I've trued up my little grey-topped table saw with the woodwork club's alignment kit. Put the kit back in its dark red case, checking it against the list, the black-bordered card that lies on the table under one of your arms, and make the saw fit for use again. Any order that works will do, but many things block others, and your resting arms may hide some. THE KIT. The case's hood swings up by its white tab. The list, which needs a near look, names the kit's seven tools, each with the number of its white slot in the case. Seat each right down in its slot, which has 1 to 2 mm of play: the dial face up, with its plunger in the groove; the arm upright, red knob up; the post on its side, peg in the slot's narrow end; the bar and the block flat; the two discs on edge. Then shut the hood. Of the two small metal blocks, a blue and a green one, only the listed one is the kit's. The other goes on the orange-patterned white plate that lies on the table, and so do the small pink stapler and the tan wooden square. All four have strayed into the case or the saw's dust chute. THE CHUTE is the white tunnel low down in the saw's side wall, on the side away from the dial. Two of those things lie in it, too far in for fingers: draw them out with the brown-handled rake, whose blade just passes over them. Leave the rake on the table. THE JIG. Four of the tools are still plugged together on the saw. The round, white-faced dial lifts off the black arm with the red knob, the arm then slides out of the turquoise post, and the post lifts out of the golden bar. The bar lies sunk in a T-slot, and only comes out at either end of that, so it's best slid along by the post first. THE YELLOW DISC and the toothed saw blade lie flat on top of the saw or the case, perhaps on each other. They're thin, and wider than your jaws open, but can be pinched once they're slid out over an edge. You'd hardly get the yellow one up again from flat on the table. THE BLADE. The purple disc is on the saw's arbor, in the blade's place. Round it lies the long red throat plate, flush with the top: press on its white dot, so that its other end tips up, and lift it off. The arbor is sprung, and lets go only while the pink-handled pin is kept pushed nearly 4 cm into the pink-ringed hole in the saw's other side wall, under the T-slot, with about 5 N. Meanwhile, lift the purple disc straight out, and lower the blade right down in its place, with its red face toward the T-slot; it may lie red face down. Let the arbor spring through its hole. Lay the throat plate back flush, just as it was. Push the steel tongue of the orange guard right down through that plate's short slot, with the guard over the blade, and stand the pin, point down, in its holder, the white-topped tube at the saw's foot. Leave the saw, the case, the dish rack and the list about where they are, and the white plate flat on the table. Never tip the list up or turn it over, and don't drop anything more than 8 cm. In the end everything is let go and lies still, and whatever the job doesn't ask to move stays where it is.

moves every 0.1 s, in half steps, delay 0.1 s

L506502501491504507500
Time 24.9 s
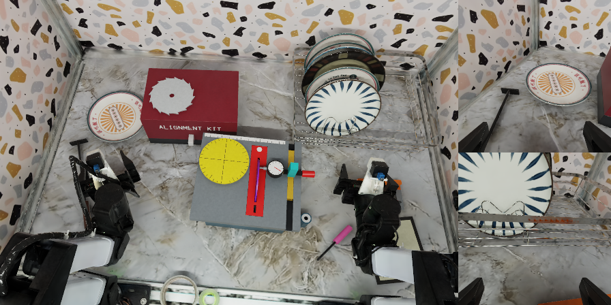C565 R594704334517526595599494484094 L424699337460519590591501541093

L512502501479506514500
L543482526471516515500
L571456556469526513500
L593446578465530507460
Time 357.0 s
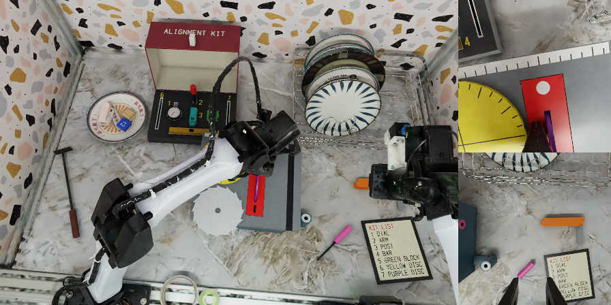C565 R587672313504591541600499492027 L521693333510593534596499474000

L460504504
L452504504494498505500
L448504505494496505500
L448504507496496504500
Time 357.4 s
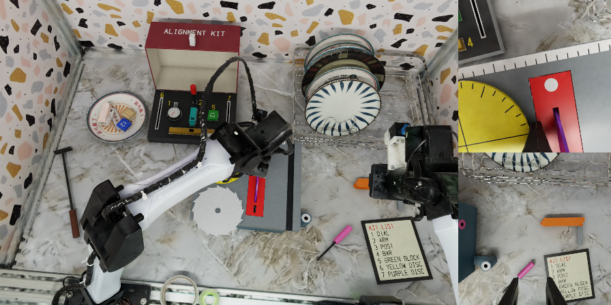C565 R587672313504591541600499492027 L518693333512593535596498472000

L448504505497496506500
L448504505495494507500
L458504504495496507500
L468504501495496507500
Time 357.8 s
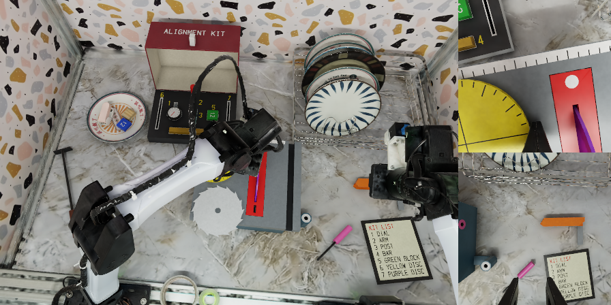C565 R587672313504591541600499492027 L513693334512593534596497473000

L476502498495496507500
L482502496495494509500
L488498495495494509500
L491496495495494509500
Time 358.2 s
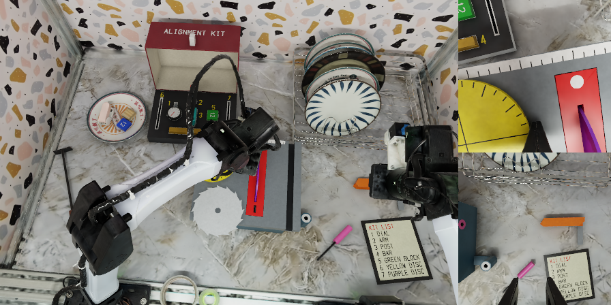C565 R587672313504591541600499492027 L513693334512593534596497473000

L500492498497496506500
L509490505
L509492507
L505494508
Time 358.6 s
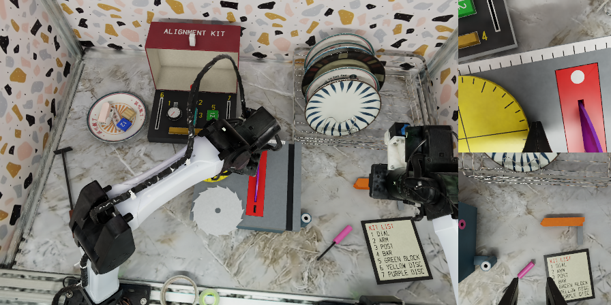C565 R587672313504591541600499492027 L513692333510594532596499473000

L499496508500494502500
L499496508500494502500
L499496508
L498498504
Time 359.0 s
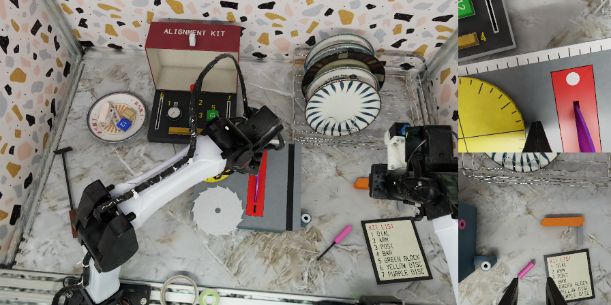C565 R587672313504591541600499492027 L513692333510594532596499473000

L496500502
hold
hold
hold
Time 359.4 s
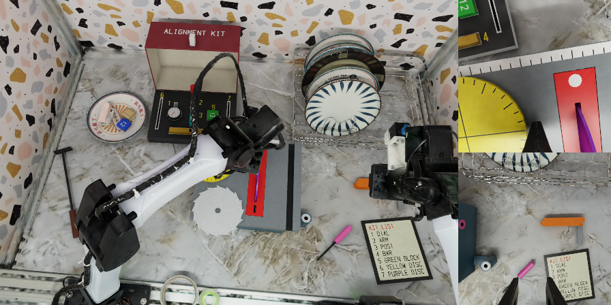C565 R587672313504591541600499492027 L513692333508594532597500475000

hold
L508482497498500496500
L515462493495500494500
L526436522499492464500
L530422547500484436500
L505416576502476409500
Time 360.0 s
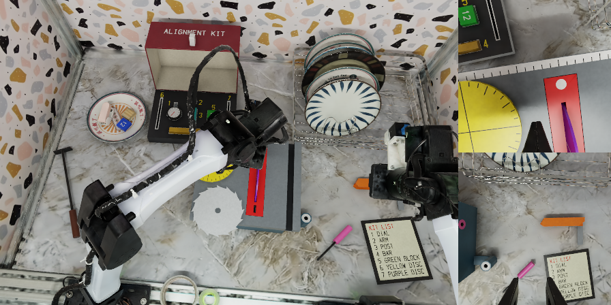C565 R587672313504591541600499492027 L516687335514593533597494477000

L481394604506468389500
L457386604513472380530
L453384599519478378530
L450400571524492385520
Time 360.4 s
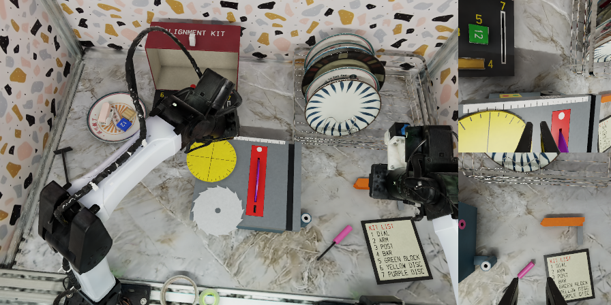C565 R587672313504591541600499492027 L505680351543581539588453500019

L449406555528500393500
L448416525533510403500
L444418505538518410500
L448430477539526418500
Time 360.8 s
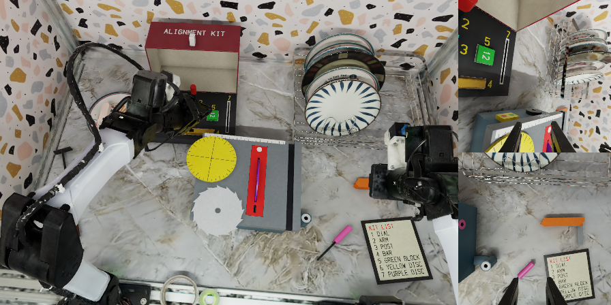C565 R587672313504591541600499492027 L490680359568555549558419510029

L450438456541532426500
L459456427538540436500
L463468407537546446500
L474484390532548455500
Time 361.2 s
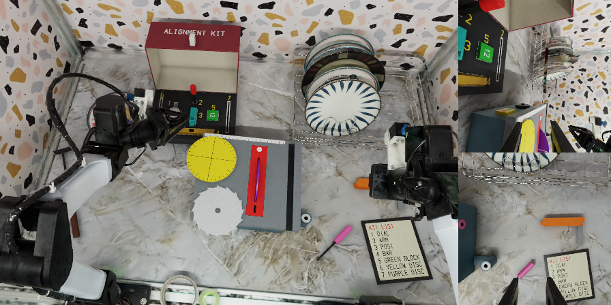C565 R587672313504591541600499492027 L478683355583528548529404506029

L481504381527548461500
L500524390516542472500
L511540403504536480500
L522526430503528488500
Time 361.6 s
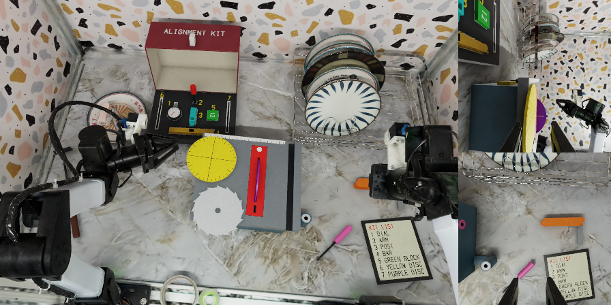C565 R587672313504591541600499492027 L474690341592511537510401504029

L528520453503522494500
L523502468508516495500
L516496472510514497500
L508492475510510497500
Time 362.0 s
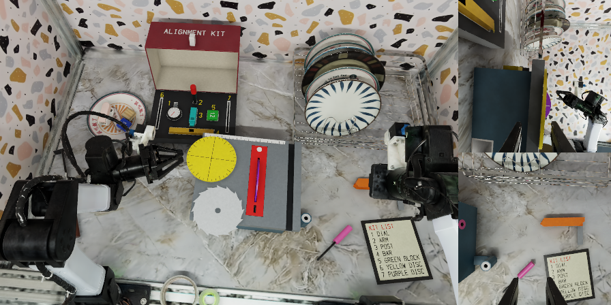C565 R587672313504591541600499492027 L477695337595509531508401507029

L504492478510510497500
L504492478510510497500
L504492478510510497500
L504492482508508497500
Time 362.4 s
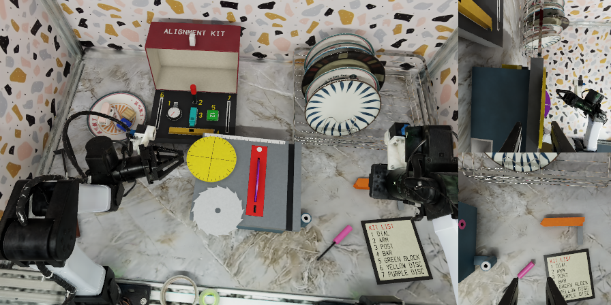C565 R587672313504591541600499492027 L477695336595509530507400506029

L503494488506506499500
L501496492
L500498496
hold
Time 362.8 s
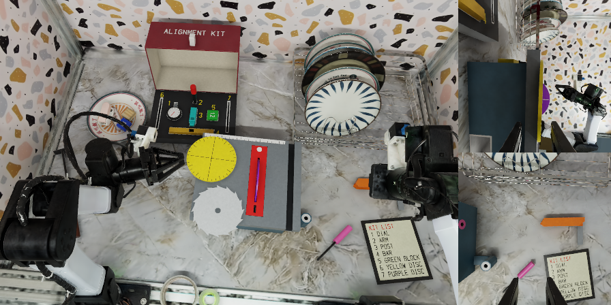C565 R587672313504591541600499492027 L477694334596507527506400504029

hold
hold
hold
L511496507500496500500
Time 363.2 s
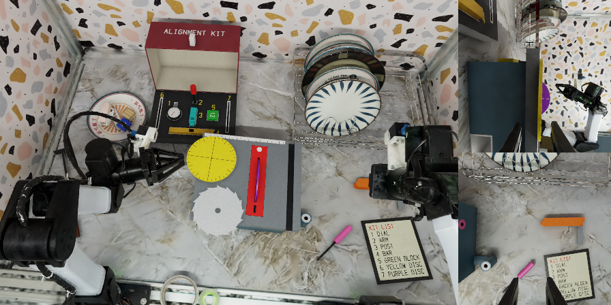C565 R587672313504591541600499492027 L477694334596507527506400503029

L519492514
L530492517
L532494523500494498500
L530494523500494498500
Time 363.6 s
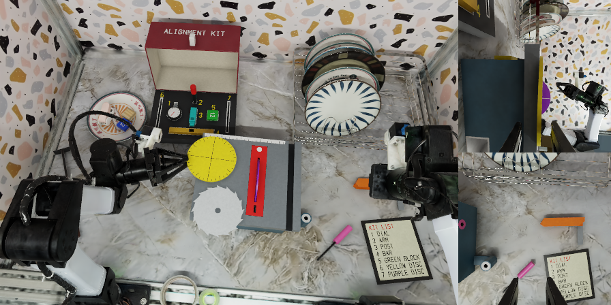C565 R587672313504591541600499492027 L481694333597507525507400503029

L528498524500496498500
L516496525
L508494525502494500500
L500494524502492500500
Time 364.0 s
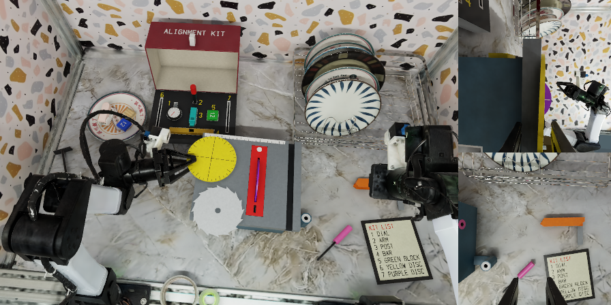C565 R587672313504591541600499492027 L485694333597507523507400504029

L500494524502492500500
L500494522502494500500
L500494522502494500500
L502496518
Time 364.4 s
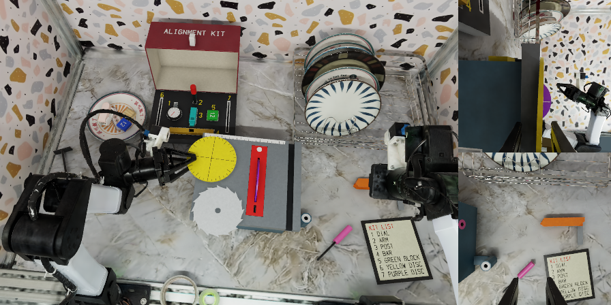C565 R587672313504591541600499492027 L485694334597507525507400503029

L501500512
L501502506
hold
hold
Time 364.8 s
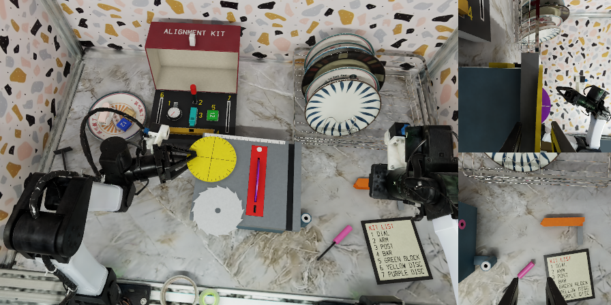C565 R587672313504591541600499492027 L485694336596507526507400503029

hold
hold
hold
L500494500500500500484
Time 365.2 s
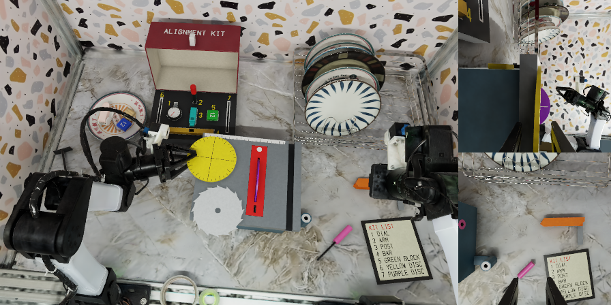C565 R587672313504591541600499492027 L485694336596507527507400503029

L498486500500500500484
L498486500500500500477
L498488498500500500486
L500490496
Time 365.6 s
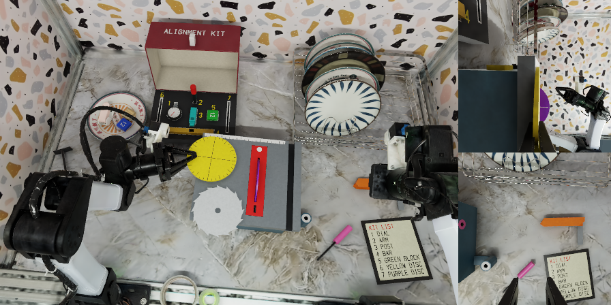C565 R587672313504591541600499492027 L485692337596507527506400502004

L499500494
L499500494
L497500494
L497500494
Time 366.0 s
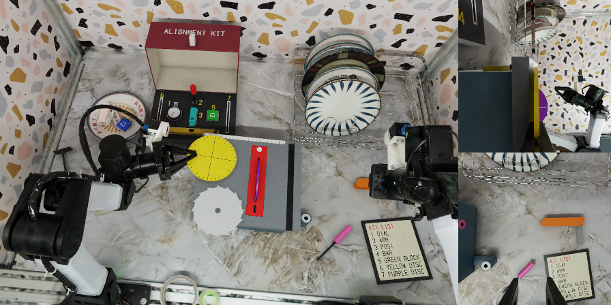C565 R587672313504591541600499492027 L485692337596506526506400501004

L499500494
L500500496
L500502496
L500502496
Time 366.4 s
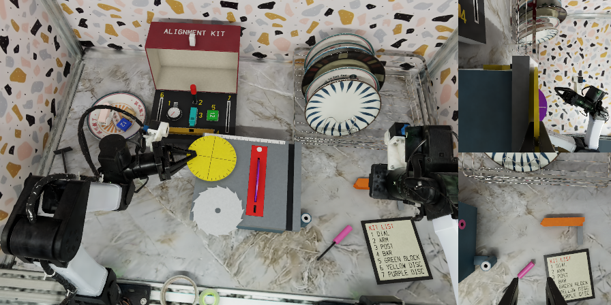C565 R587672313504591541600499492027 L485692337596507527506400503004

L500502496
hold
hold
hold
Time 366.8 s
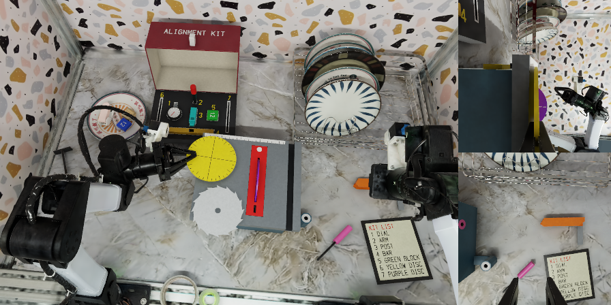C565 R587672313504591541600499492027 L485692336596507527506400503004

R489500509502516498500 L500498498490498501497
R475502516506532495500 L498494500480496504497
R428494523516538497531 L494480521479486510497
R394486528526542498531 L488468541481476516497
R363486521532534501517 L482458568490466527497
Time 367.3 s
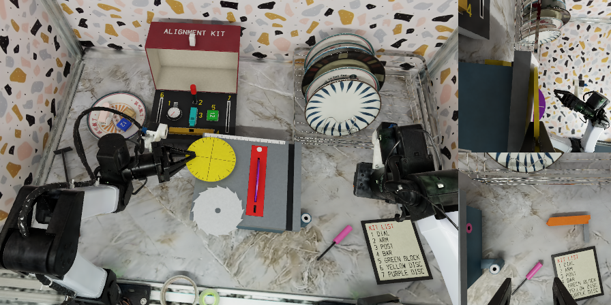C565 R578673314508590543599497487048 L485690336595511529509401510004

R353488515536532503500 L475458583494460539497
R352502504537526505500 L465466583499460550497
R351514494537522505500 L459476578499462560497
R363528478535518505500 L446488567501466572497
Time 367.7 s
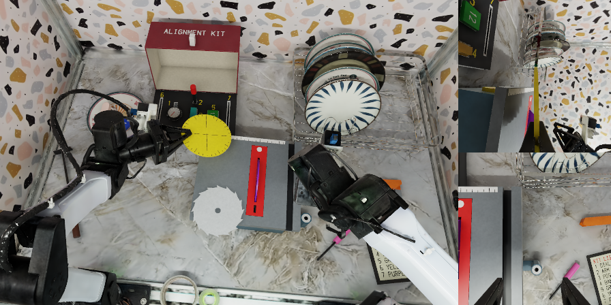C565 R550675312510585552599498485057 L481681348585526545523403512004

R375536469530514503500 L437492558502470582497
R402534463528510503500 L422492551505480594497
R422532461524506502500 L412494548505488604497
R451524466518502498500 L406506553504498612497
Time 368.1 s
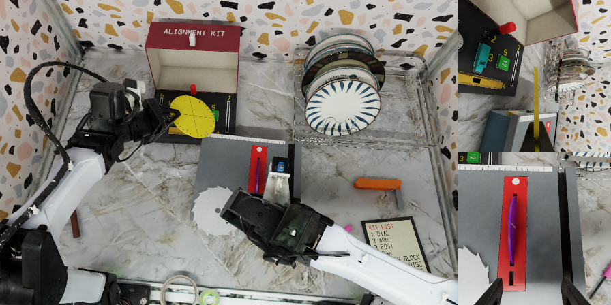C565 R527682303507579560599500489057 L473676358563551558555418513004

R468518475514498495500 L406524553499504617497
R489512491509502493500 L413540554494512611497
R502508502509504493500 L419538556493518603497
R511506509508506495500 L431536557494520587497
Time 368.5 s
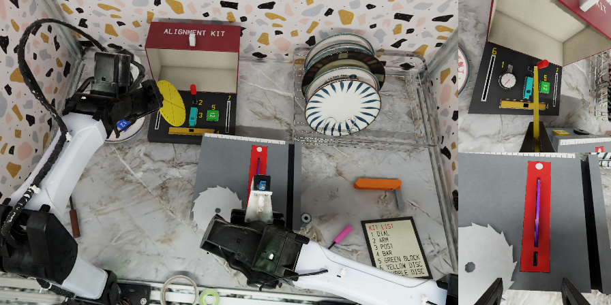C565 R520684298504577563600501492057 L462676369531574559589456508004

R511504509508506495500 L443534553495518573497
R513504507507504493500 L456538550496518561497
R513502507507504493500 L466542549495516553497
R511502507505504493500 L480538542495510535497
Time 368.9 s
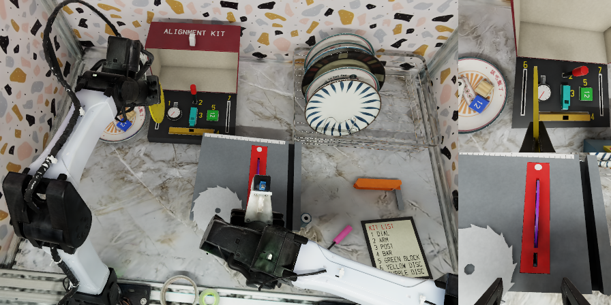C565 R520684298505577564600501491057 L455683377511583554599488499004

R506502503504502496500 L491532533496506518497
R504502502 L496514520499502510497
R504502500 L497500516
L497490516
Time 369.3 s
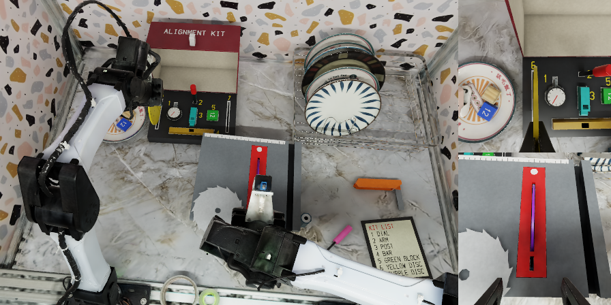C565 R521684299507575566599500490057 L453689379505586550600497495004

L497490516
L499490514
L499490514
L499494512
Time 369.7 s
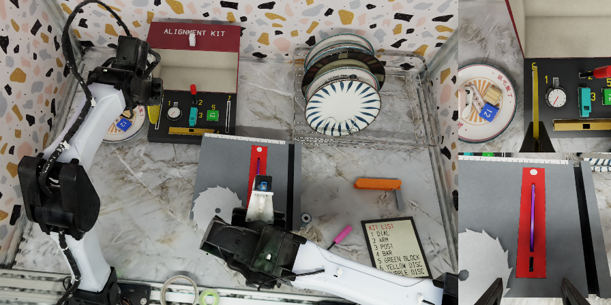C565 R521684299507575566599500490057 L453688380504586551600498495004

L499500508
L498504502
hold
hold
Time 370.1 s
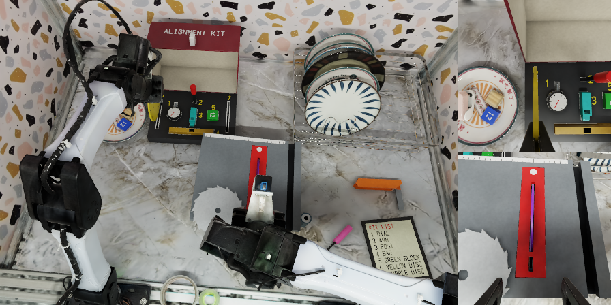C565 R521684299507575566599499490057 L453688382503585552600499495004

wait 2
L500504504
L499510508498500500497
L499510508
L499508506
L498504500
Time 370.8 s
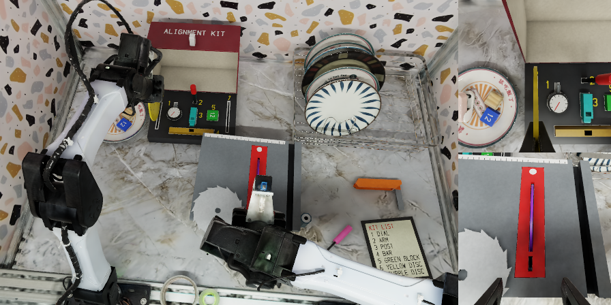C565 R521684299507575566599499490057 L453689382503586551600500496004

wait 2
L500504500
L500508500498500500497
L500512500
L500514502496500500497
L500516500
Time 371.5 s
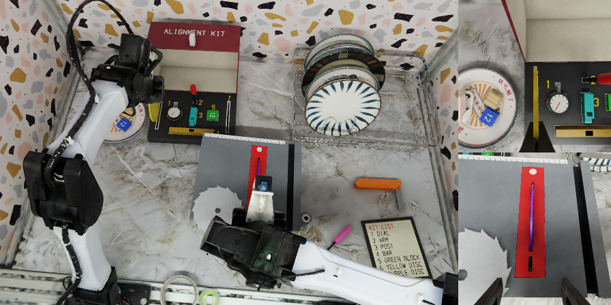C565 R521684299507575566599499490057 L453690382503586551600500495004

L502518500
L502516500496500500497
L500518500
L500518500
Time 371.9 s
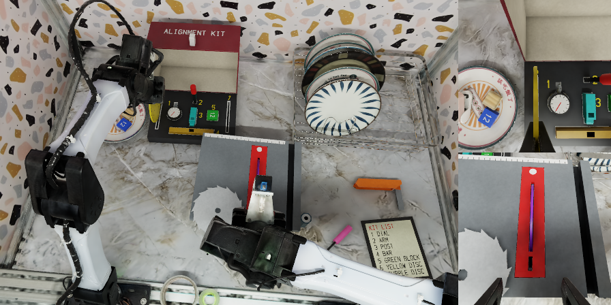C565 R521684299507575566599499490057 L453691383502587550600500495004

L500516500
L500516500
L500516500
L500516500
L500516500
L500516500
L500516500
L500514500
L500514500
L500514500
L502514500
L500514500
L500514500
L500514500
L500514500
L500504498
L500496498500500498497
L500488498502500498497
L500480496504500498497
L502480496
L502480496
L504480496
L504480496
L502482496
L502480496
L502482496
L502482496
L500482496
L500482496
L500484496
L500484496
L500484498
L500484500
L500490500
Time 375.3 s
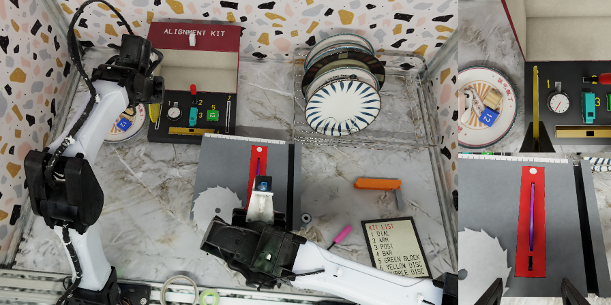C565 R521684299507575566599499490057 L453690382502586550600500495004

L500494500
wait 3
L502504500
L502508502498500500497
L500512502
L500514502
L500520502496500500497
L500524502
L500528502494500501497
L502532502492500501497
L502530504492500501497
L502530504494500501497
L500530504494500503497
L500530504494500503497
L500530504494500501497
L498530504494500501497
L500530504494500501497
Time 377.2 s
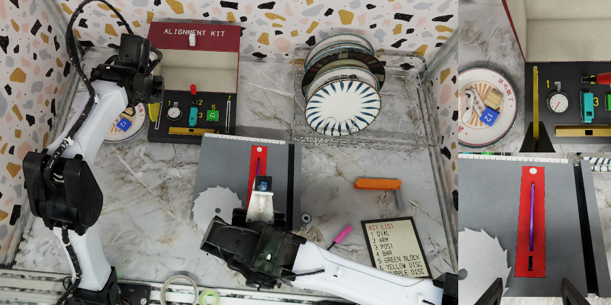C565 R521684299507575566599499490057 L453690382503586551600500495004

L502526502494500501497
L502514502
L500514502
L500514502
L500512502
L500512502
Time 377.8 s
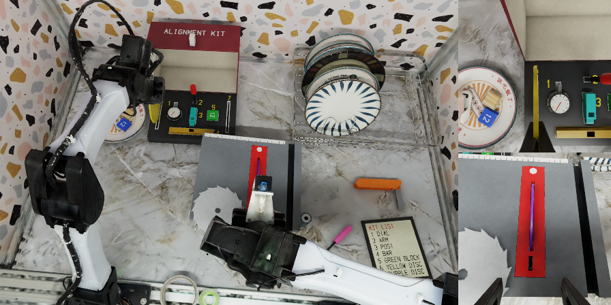C565 R521684299507575566599499490057 L453691383502587550600500495004

L500512500
L500512498
L500492496
L500470496506500499497
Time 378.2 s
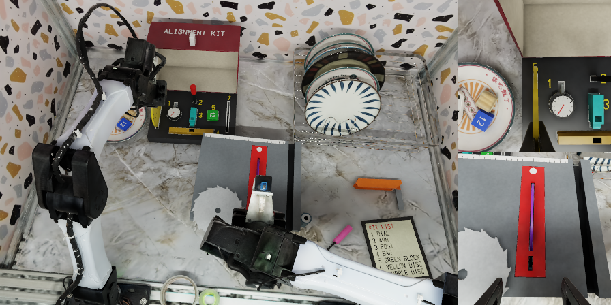C565 R521684299507575566599499490057 L453697383502589546600500495004

L500468496506500499497
L498468496506500499497
L500476502512500499497
L503486510516500499497
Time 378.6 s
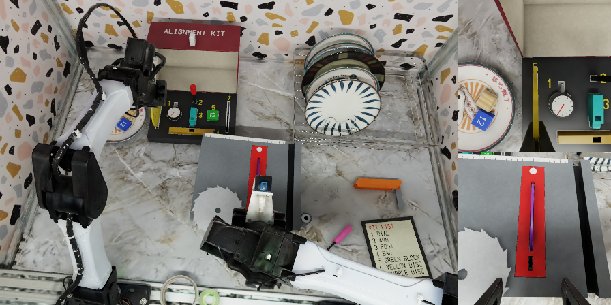C565 R521684299507575566599499490057 L453696383502589546600500495004

L502510504510500499497
L500530502504500500497
L500524504
L501510506
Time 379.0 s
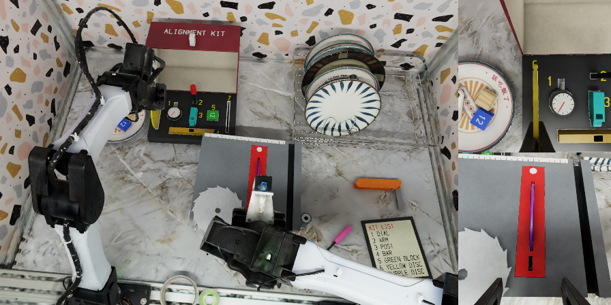C565 R521684299507575566599499490057 L453698382503587549600500495004

L500506502
L500506502
L500504502
L500504502
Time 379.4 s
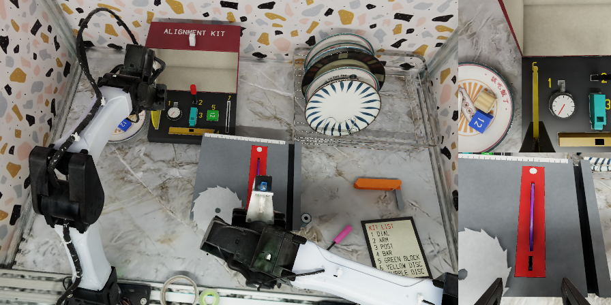C565 R521684299507575566599499490057 L453698382503587549600500495004

L500504502
hold
hold
L500502500500500500514
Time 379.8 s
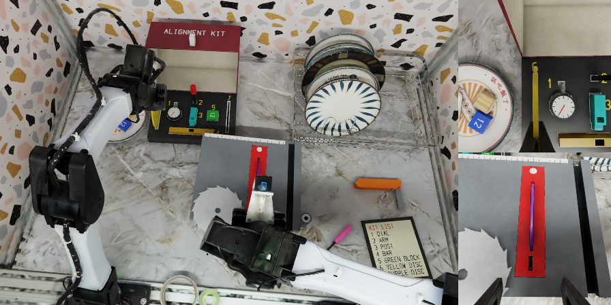C565 R521684299507575566599499490057 L453698382503587550600500495004

L500502500500500500510
L500502500500500500507
hold
hold
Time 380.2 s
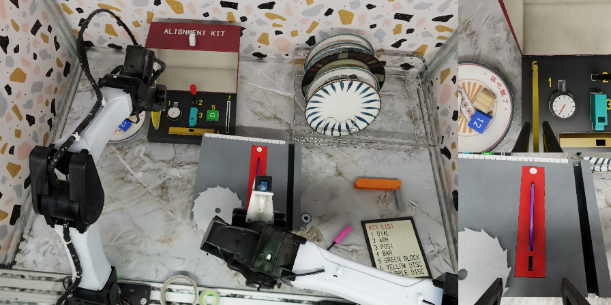C565 R521684299507575566599499490057 L453699382503587549600500495013

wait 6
L499486488496500502500
L496474474490502503500
L503452466492508503500
L513426465494514501500
L557416463500536500500
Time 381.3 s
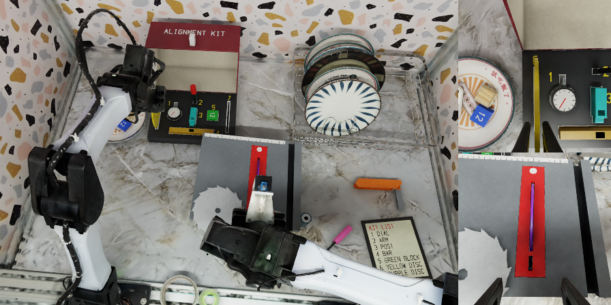C565 R521684299507575566599499490057 L453697380502589546600500494013

L597418461500556500500
L638440447498574500487
L657458441496584502487
L658472431496586502500
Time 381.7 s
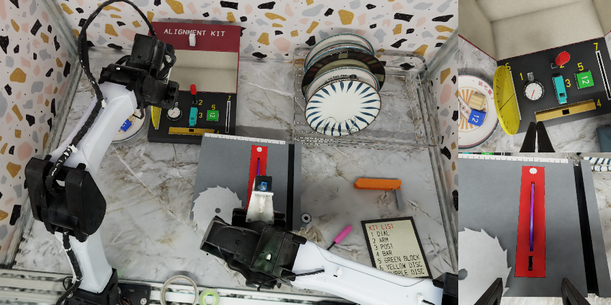C565 R521684299507575566599499490057 L468685375515587547595501469002

L654476430496586502500
L648486424496586500500
L645494418496586500500
L643514413494586503500
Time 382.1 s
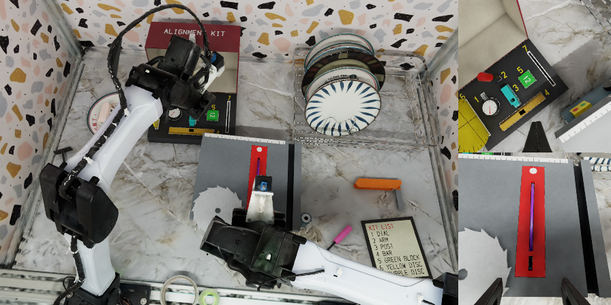C565 R521684299507575566599499490057 L493678365534585539573502432000

L640526407494584503500
L625530412494576503500
L609530418494568501500
L588536434494554501500
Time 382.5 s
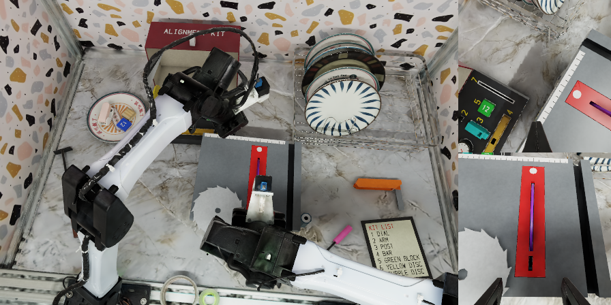C565 R521684299507575566599499490057 L515678352546585524540504409000

L573544443494546501500
L547554460490530503500
L528558473488518505500
L513550487488508505500
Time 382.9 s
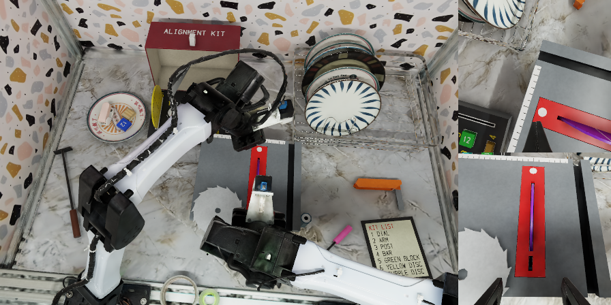C565 R521684299507575566599499490057 L526681343550585514521504402000

L507544491488504505500
L507538493490504503500
L507536493490504503500
L506536495490504503500
